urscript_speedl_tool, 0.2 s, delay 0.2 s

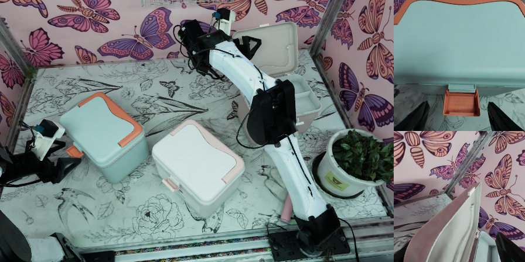R 152 557 694, 79 17 59, 57 -54 -61, 85. L -349 660 368, 54 59 60, 74 0 -67, 72. Camera 782, 0 83 56, 100 0 0

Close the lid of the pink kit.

speedl(in_tool([0.009, 0.088, -0.040, 0.05, -0.06, 0.75]), a=5) # right
rq_move(58) # right
speedl(in_tool([-0.001, 0.003, -0.001, 0.00, 0.00, 0.00]), a=5) # left
rq_move(52) # left
